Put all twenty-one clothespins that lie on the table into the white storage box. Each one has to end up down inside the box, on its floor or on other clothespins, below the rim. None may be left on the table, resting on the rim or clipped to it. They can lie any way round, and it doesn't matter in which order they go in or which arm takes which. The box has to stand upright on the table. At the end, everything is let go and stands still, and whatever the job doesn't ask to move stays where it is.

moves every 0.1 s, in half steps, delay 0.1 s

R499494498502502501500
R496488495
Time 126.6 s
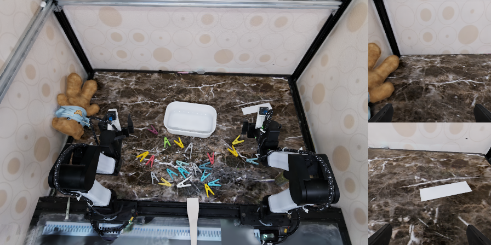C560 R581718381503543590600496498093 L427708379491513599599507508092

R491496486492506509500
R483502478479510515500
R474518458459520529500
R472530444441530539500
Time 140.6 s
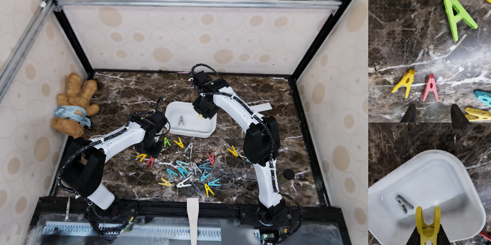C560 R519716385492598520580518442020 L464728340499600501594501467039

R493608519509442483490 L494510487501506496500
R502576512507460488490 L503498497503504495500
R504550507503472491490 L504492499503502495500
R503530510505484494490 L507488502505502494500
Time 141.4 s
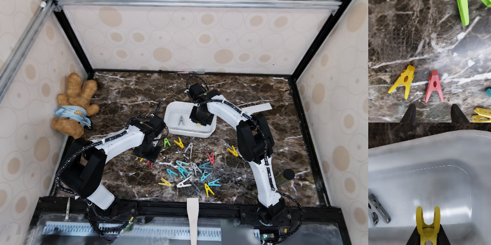C560 R518732384494598517595511470019 L462732338498600499593502464039

R503518510 L504490501
R502516508 L504494499
R502512506
R501506504
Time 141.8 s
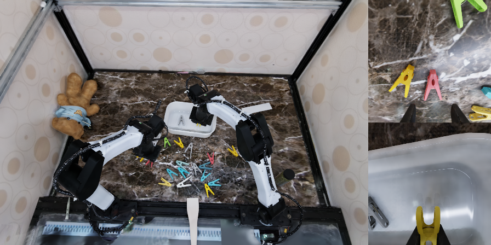C560 R518734385495598518595510471019 L463730338500600500593500464039

hold
hold
hold
hold
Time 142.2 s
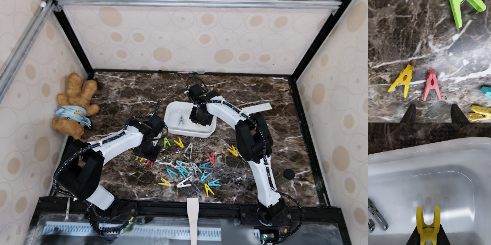C560 R518734385495598519595511471019 L463730338500600500593500464039

hold
R501498498500500500517 L504524507501498498500
R501498498500500500517 L509548516503496497500
R501460498502500501515 L506560513
R502420499506502505500 L503560510500496500500
R511394495502510506500 L502548506498496501500
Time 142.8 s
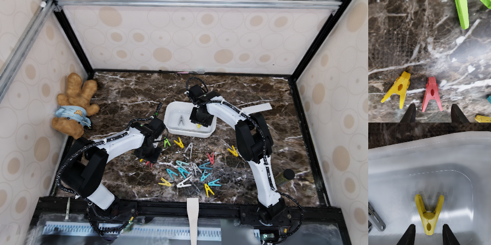C560 R519735384496598518595509471035 L463736338500600500593500464039

R519370494502518508500 L501540504496496501500
R540366475500534513500 L499530502496496501460
R560378450492548515500 L496522499496496501460
R573406438493560519500 L498480501500496500480
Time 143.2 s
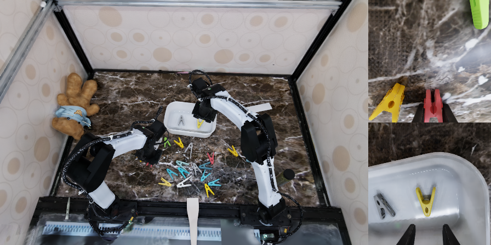C560 R523722384495598519592511463035 L463740337500600498593500464018

R575432437496568522500 L498444501502496499484
R578462428494570521506 L510410505504498499484
R578476426494572521506 L524386516507500496484
R580486427496572520508 L552394547510500497490
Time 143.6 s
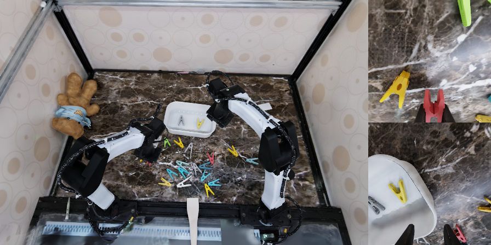C560 R540715371496599514572512432040 L465730339502600502593499464016

R580492427497572518505 L569412567508500498490
R579498430496572516507 L590432596513500496490
R579504430496572514505 L599448612517498495490
R581512429495570512508 L615460628524498489490
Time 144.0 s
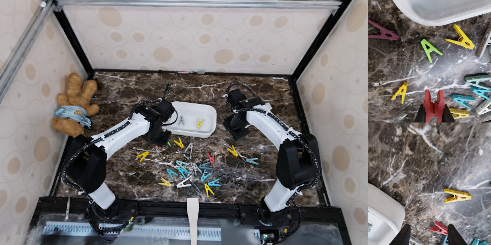C560 R556718358497600509543509410049 L479715354508599510593496462016

R582520427494570508506 L626464645531498484490
R578524432495564506507 L629482653534496481490
R571526438495560504500 L630498657534496481490
R556524449497550503500 L609538636530496482490
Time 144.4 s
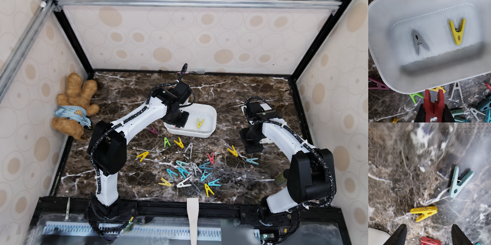C560 R569724347499600504514504401057 L497711373516596522592493461016

R542524460498542501500 L593570618526496484490
R521518475498528501500 L548606567513496494490
R510514484498520501500 L521620535504496501490
R503504495501512502500 L504596513501496504490
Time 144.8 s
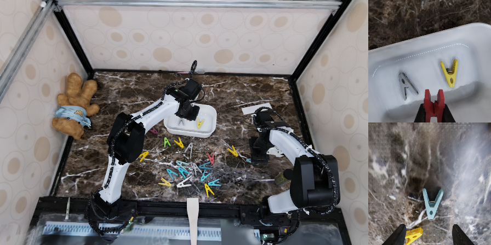C560 R576730340500600500494500400058 L507722387521594529592492461016

R500498494500508500500 L497574503497496505490
R500496494 L501542510
R498496494 L504526513
R498496494 L504522513
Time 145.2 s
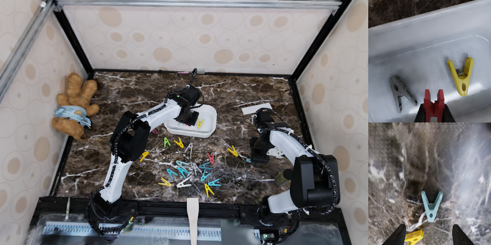C560 R577730340500600500492500400058 L507731386519595526592493461016

R498496494 L504522511
R498496494 L503522510
R500496494 L503522510
R500496494 L500522508
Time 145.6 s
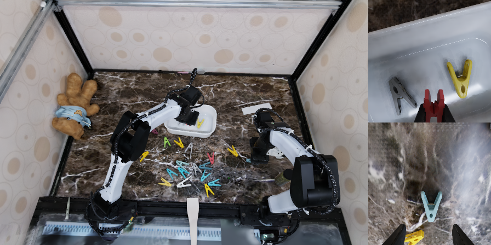C560 R577730340500600500490500401058 L507732386519594527592492461016

R501496496 L500516506
R499496496 L499506504
R499496498
hold
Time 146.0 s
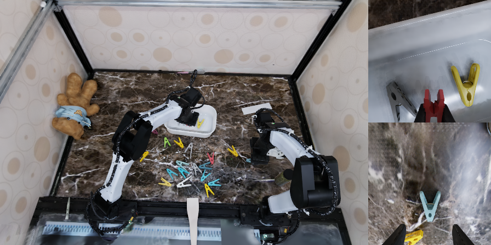C560 R577730339500600500489500401058 L507734387518594527592493462016

hold
hold
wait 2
R498522513507498502500 L500498500500500500520
R499546523511496501500 L500496500500500500520
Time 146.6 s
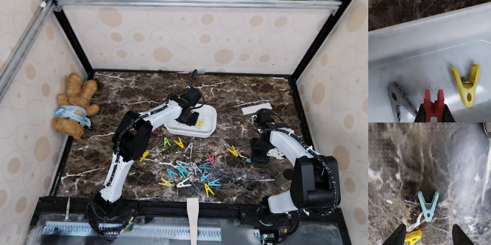C560 R577730339500600499489499401058 L507734387518594528592493462017

R498558520507496502500 L499460498502502499516
R498560513 L500422500505502496500
R498550507500498500490 L492404494504502499500
R498544501496496501490 L486388494502504499500
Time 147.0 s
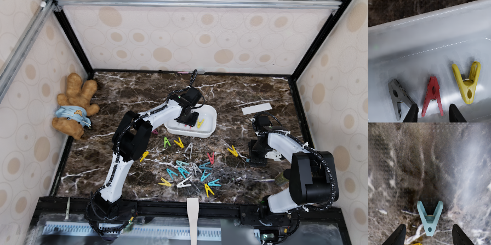C560 R577738339500600500489500401054 L506732387517595526593494463035

R498532501496498501460 L467380481500508500500
R500524500496498501460 L449382472498514501500
R496484499501496502468 L428412449494520506500
R491448499502494501484 L413440435492522509500
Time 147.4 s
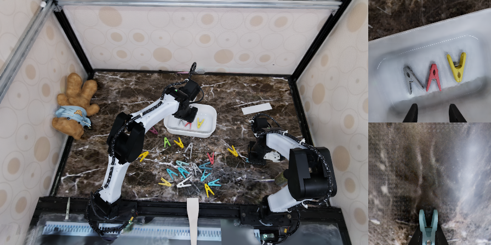C560 R577740339500600499490499401016 L503720385516595526592495460035

R475418508505486503485 L411470423489526512500
R460400521507480504485 L417484421488528510500
R428414545507462502485 L424486431494528506507
R405434558504448501490 L427486439497528503507
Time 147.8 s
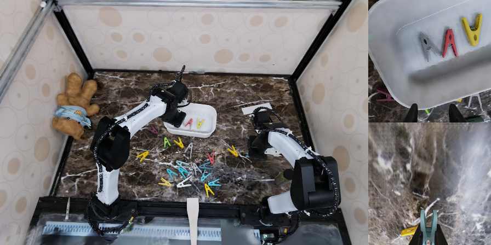C560 R573727343499600505495505400015 L489717374511598519588499452036

R386450579510432497490 L427488439497528505507
R382460593515424493490 L430492442499530504500
R376466607524420490490 L427500441497530505505
R367468620531418491490 L425504439495530506500
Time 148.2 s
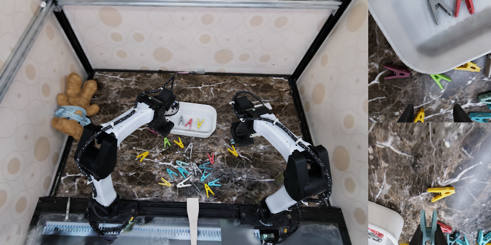C560 R551716358496599514534514407015 L474719362507599513581502441046

R366478623532418488490 L426510441495530506506
R366484623532418488490 L429516440494530506500
R367498625533420486490 L436520442494530506500
R363506628535420485490 L440522447493528504500
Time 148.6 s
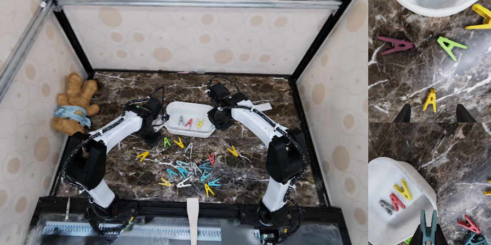C560 R532712373493597524564523427015 L463723353503600507574503433051

R373532618535424485490 L451522456495524504500
R387556608535430485490 L460522464494520502500
R431590567522440483490 L478516475496516501500
R464610540511450482490 L488514483496512499500
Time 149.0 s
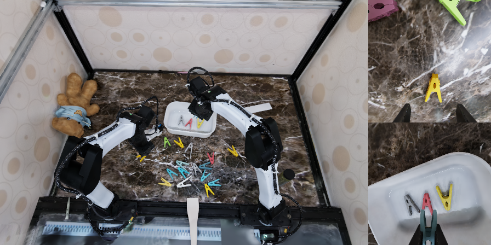C560 R513720389489594533589525461015 L455730345499600501567501426051

R487592519504466486490 L495504491499508498500
R497576505501476489490 L498500492
R496548507502484493490 L498498492
R491530513503490497490 L498496492
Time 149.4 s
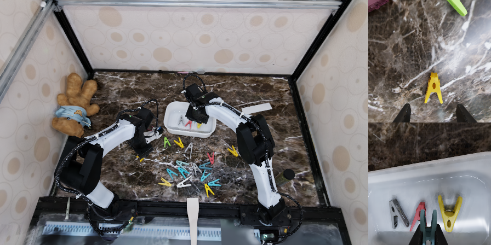C560 R513729388491595531594518472015 L454731345499600501566501425051

R490524516504492499490 L496494493
R490524516504494501490 L496494493
R490522516504496501490 L498494492
R490522516 L498494494
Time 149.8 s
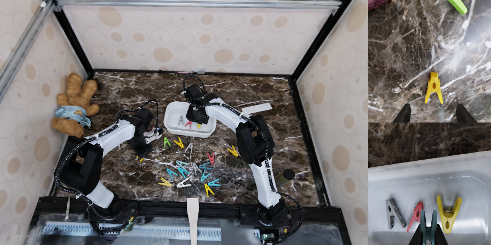C560 R513730388491595531595517474015 L454731345499600501565501424051

R491520511 L500494494
R494512508 L501496496
R495502506 L500500494
R497496503 L501500496
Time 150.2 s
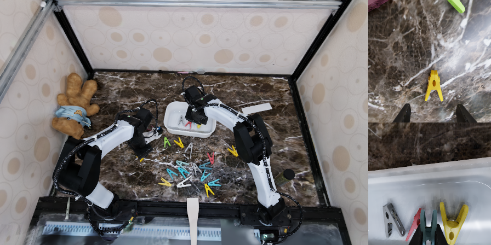C560 R512733389491595531595518475015 L454730345500600501565501424051

hold
hold
hold
hold
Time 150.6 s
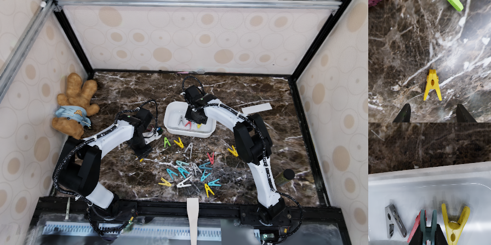C560 R512733390490594532595518476015 L454730344500600500565500424051

hold
R499498498500500500521 L503524510502496499500
R499498498500500500521 L507550517504494499500
R499460498502500501518 L506562513502496499500
R499424498505498503500 L505564509498496501500
R506404494502496501500 L502552506498496501500
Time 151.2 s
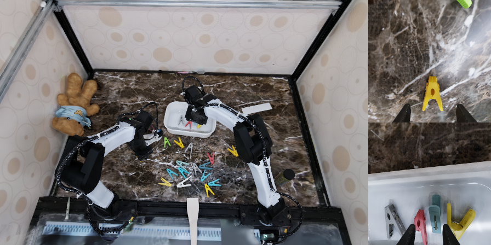C560 R512733389491595531595517475035 L454737344500600499565500424051

R510390493501492502500 L502542506498496501500
R525378486502484501500 L501530502498496501460
R541378477500478500500 L501524502496496501460
R557406453496468495500 L502484501500496500468
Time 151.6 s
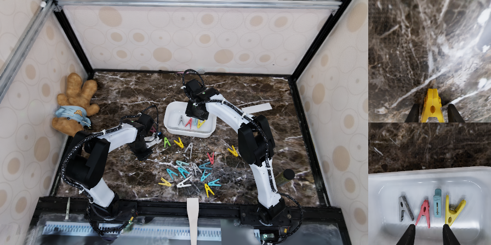C560 R513721389490594532597517480035 L454740343499600498565499424024

R569432439496464493500 L503450503502496499483
R570456435500458494500 L510420499502494499484
R562472437503456495500 L520398502502494499484
R560482442505456496505 L537400518500486500490
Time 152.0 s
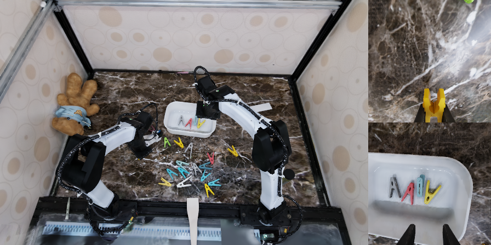C560 R526713379490596528599511498035 L454731345501600501566500425016

R558486444506456498505 L551412530494478502490
R560494442505456496505 L571424554498470501490
R560496442505454496500 L584436568502466499490
R560504442505454496500 L591452577505464496490
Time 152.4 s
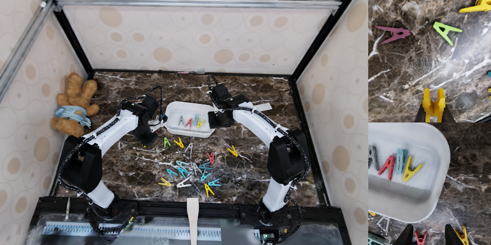C560 R536714370490596525599506515041 L463717353503600505572501431016

R559508440503454497500 L595460586507462496490
R559516440503454497505 L599476597511460495490
R557524441501454496505 L604486608512460492490
R550530445501456496500 L609514617517460486490
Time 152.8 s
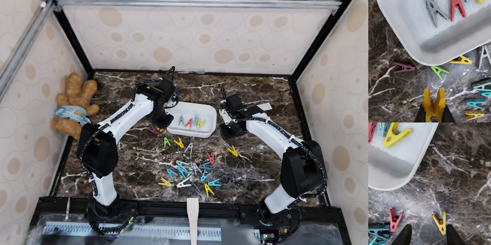C560 R550719358491597521593501536046 L482708370508599512583500445016

R545534449499458498500 L615532630521462481490
R532536461500464500500 L587582599516464485490
R522536470499472502500 L563618570509466489490
R505528482499478502500 L532622536503472495490
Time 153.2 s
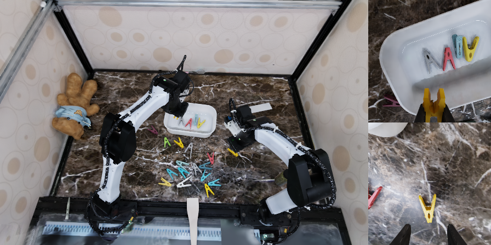C560 R557726350492598516587498550046 L494714384513597519590496457016

R498520488497484503500 L515612523499476498490
R494510494499490504500 L508582512500482500490
R493508492497496505500 L504560507499488502490
R495508489495498506500 L507540508501492502490
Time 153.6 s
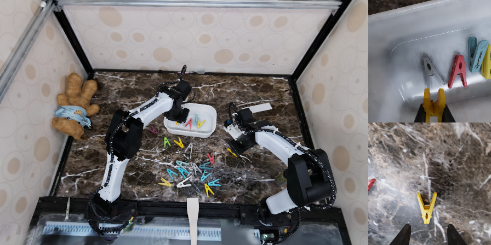C560 R558729349492598516583497556046 L494728384511598516594495466016

R495506489495498506500 L509532508501494504490
R495504491495500506500 L508530506
R495504489495500506500 L506530506
R495506489495500506500 L506530506
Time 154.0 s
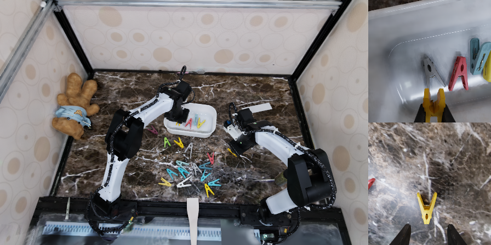C560 R558729349492598516583497556046 L494729385512598517595494468016

R495504491495500506500 L506530506
R496502495 L506524506
L506512505
L504498505
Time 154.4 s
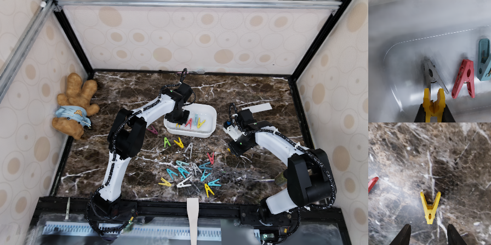C560 R558730348490598514583500556046 L495734385509598516595496470016

L504494505
L501494504
L501494502
L501494502
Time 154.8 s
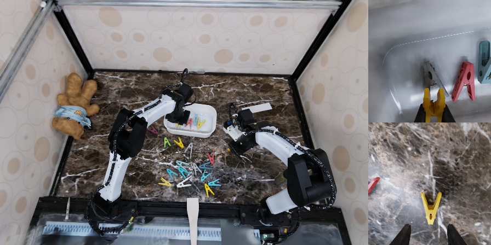C560 R557730348490598514583501556046 L495734385509598517595497470016

L501494502
L501494502
L501494502
L500496500
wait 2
R501524510504498499500 L499498498499502498520
R503546522508498498500 L499496498499502498520
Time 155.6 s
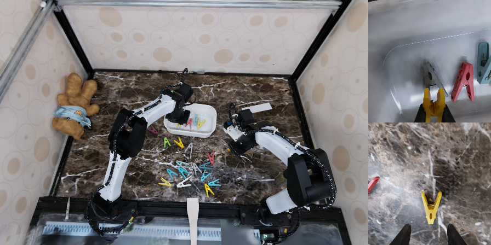C560 R558730348490599514583501557046 L495733386509598517595496470018

R503558518507498496500 L499468498501500498517
R504556511505500496500 L501438498
R501540510505500496500 L493416496498492492500
R500532508503500497500 L483404493493484490500
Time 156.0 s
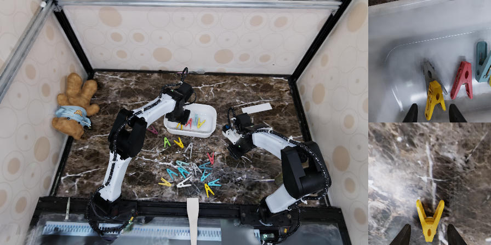C560 R558738348491599512582501557046 L495731386509598517595497470035

R501522504503500497460 L475400480485472486500
R502516501501500498460 L468402476479460486500
R499482496502500499474 L455408476474450483500
R498446494502500501484 L448414474471444482500
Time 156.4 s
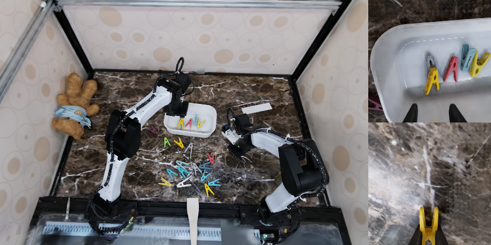C560 R558740349491599513582500557016 L493718386513598514598490482035

R489414493502496499484 L433444464468442485500
R479386500504494501484 L422470457464440486500
R457386530504492499490 L418490456465440488508
R443400547499492496490 L418502458463442488508
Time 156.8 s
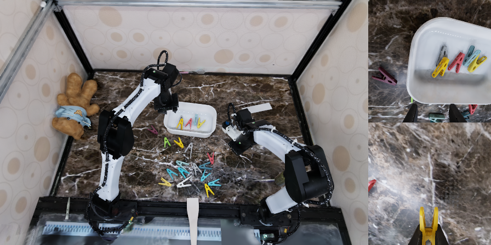C560 R555726351490598515581500559016 L481710383517598505597482515039

R426420571499492496490 L422510465465442490508
R418436586501494498490 L425512468467442489500
R410454595504494499490 L432528475470442490506
R406460602508496500490 L439540485472442492500
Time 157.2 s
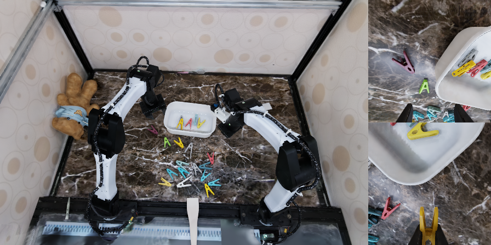C560 R543715365488598516577498564016 L470714381520598495589484542047

R399480615511496503490 L456558486472446496505
R395496622516496504490 L469572489470450497500
R409532614519496507490 L489574485468458499500
R422560601519496509490 L499576482469466501500
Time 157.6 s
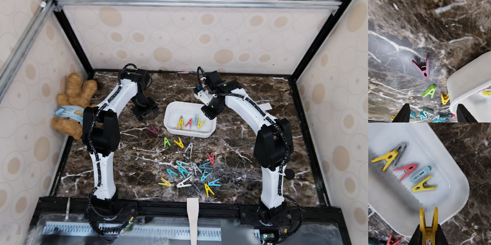C560 R526713385484596523573496568016 L462721380523597490575489565052

R459588557509496503490 L502560479473476502500
R480596531504496501490 L502542479480482502500
R494572508502498499490 L502528480484488501500
R499554496499498498490 L500524481485492500500
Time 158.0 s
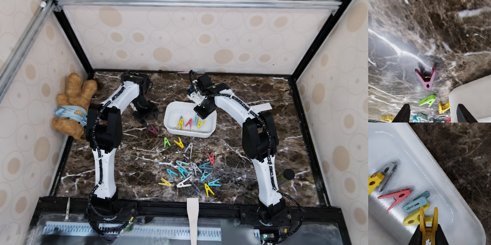C560 R521727392484596522572496569016 L462727379523596485568495573052

R494526502 L500522481487496500500
R492512507 L500522481487496500500
R492508507 L500520481487496500500
R494508506 L500520481487496500500
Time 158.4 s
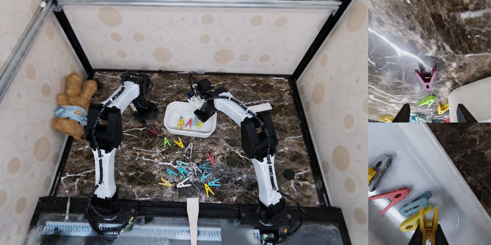C560 R521731391485597521572496569016 L462728379523596485567496574052

R495508504 L500518481489498499500
R495508504 L499512484492498500500
R495508504 L499504490
R497504503 L499500496
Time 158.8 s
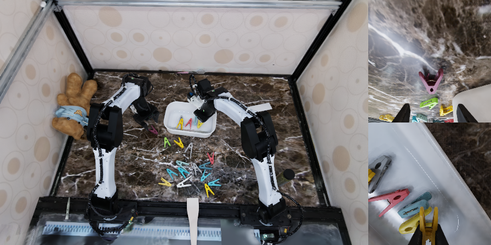C560 R521732391485596522572496569016 L462730377524595481566499575052

R496502501
hold
hold
hold
